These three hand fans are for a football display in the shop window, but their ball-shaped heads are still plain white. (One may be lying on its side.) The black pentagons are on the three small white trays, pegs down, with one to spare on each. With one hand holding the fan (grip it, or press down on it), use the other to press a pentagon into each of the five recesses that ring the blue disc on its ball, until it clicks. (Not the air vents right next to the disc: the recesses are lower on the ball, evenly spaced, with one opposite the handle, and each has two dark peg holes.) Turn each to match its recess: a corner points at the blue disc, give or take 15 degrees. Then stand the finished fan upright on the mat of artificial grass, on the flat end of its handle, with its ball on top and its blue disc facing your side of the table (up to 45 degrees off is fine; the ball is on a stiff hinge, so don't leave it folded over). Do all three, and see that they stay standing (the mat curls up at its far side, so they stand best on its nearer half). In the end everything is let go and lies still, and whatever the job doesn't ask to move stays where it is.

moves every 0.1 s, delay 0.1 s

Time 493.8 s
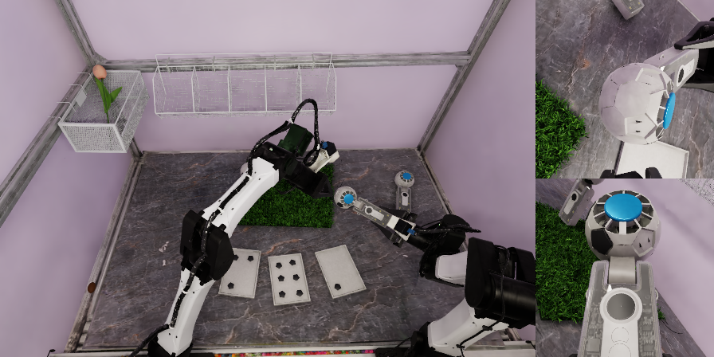C550 R577687375424509564547441565046 L541671381572569505547457423018

L508492499501501496500
L508492498501501497500
L507492498501501497500
L506493498501501497500
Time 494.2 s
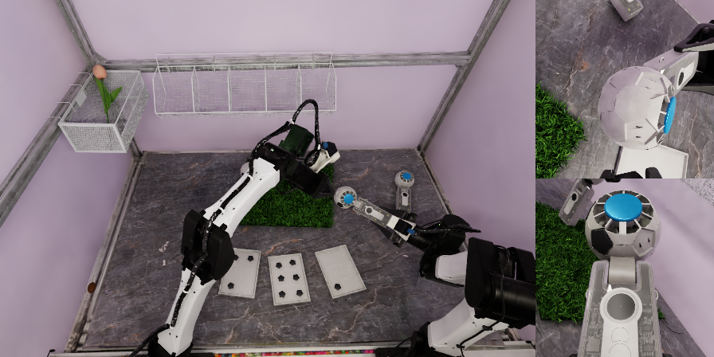C550 R577687375424509564547441565046 L542671381573568505547456423018

L505493499
L503494500
L501495500
L500496500
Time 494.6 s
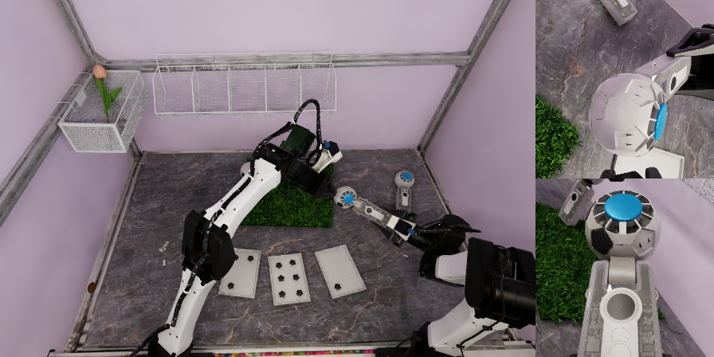C550 R577687375424509564547441565046 L543670381574567505545455423018

L500497500
L500497500
L500497500
L500497500
L500497500
L500497500
L500498500
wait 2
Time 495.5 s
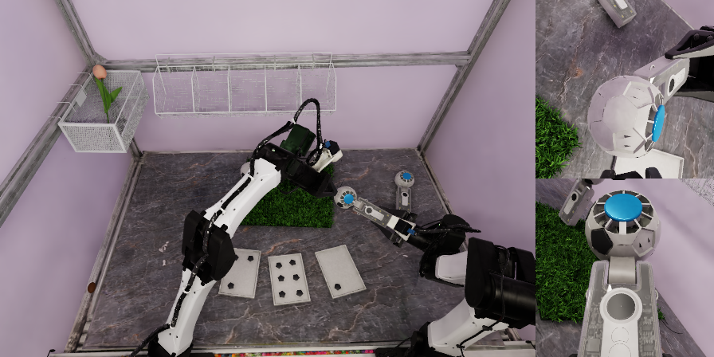C550 R577687375424509564547441565046 L543670381575566505545456423018

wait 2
L502500501
L505501502
L506503503
L506512501498500502500
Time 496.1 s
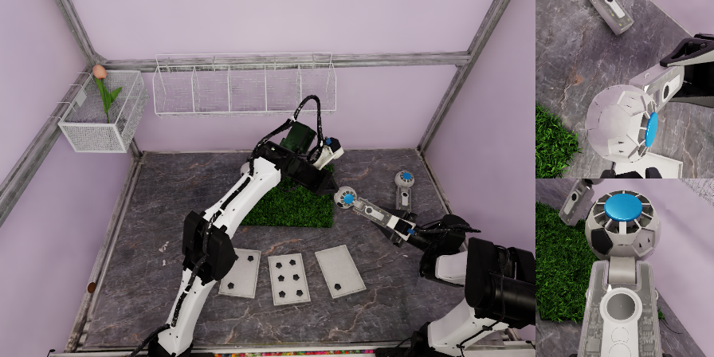C550 R577687375424509564547441565046 L545667382576565507544457421018

L505520500496499504500
L504520500496499504500
L502517500497499503500
L499513501498499503500
